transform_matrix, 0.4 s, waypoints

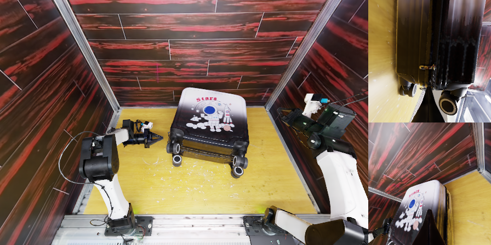R 380 -352 349, 93 25 -28, 2 -77 -63, 0. L 388 190 126, 17 -96 -20, 4 -20 98, 0. Camera -46 58 797, 63 0 -78, 0 -100 -1
right matrix: 0.374 0.022 0.927 0.380 -0.582 -0.773 0.253 -0.352 0.722 -0.634 -0.276 0.349; gripper: 0.000
left matrix: 0.984 0.041 0.172 0.388 0.176 -0.199 -0.964 0.190 -0.005 0.979 -0.204 0.126; gripper: 0.000

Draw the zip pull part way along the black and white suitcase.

right matrix: 0.372 0.027 0.928 0.381 -0.577 -0.777 0.254 -0.351 0.727 -0.629 -0.274 0.349
left matrix: 0.985 0.049 0.168 0.388 0.175 -0.201 -0.964 0.170 -0.013 0.978 -0.206 0.121
